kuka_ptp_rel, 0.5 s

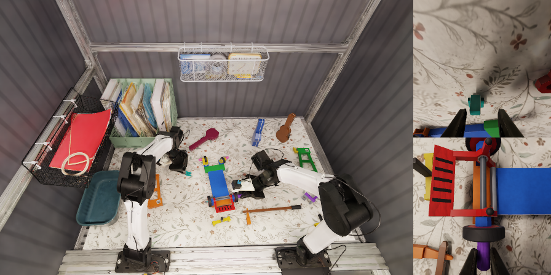R joints 23 95 53 -38 -32 -71, 239 -99 52, -9 55 -83, 99 15 -1, 13. L joints -13 121 90 -58 14 -94, 385 168 38, -3 -25 -97, 99 -15 1, 34. Camera -107 67 894, 63 -1 -78, -2 -100 0

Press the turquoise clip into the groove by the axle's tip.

R: GRIP(0.0)
L: PTP_REL {A1 -0.18, A2 0.52, A3 -1.47, A4 1.37, A5 0.24, A6 -0.09}
L: GRIP(33.3)
